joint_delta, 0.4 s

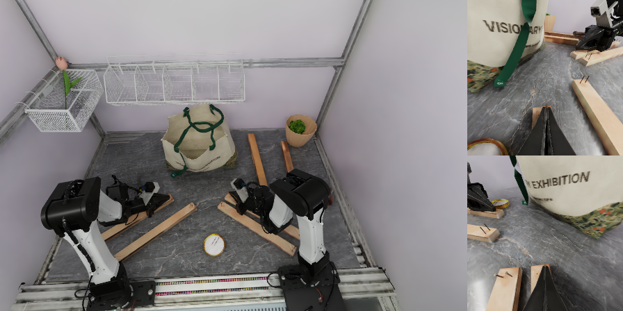R joints 30 113 20 72 -15 -6, 322 -76 40, 67 66 -35, 71 -71 0, 0. L joints 8 112 31 33 65 44, 332 198 35, 40 -86 -32, -90 -43 2, 1. Camera -135 -24 855, 63 -7 -77, -10 -99 2

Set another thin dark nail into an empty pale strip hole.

R499505499510498501513 L500500500498500500513
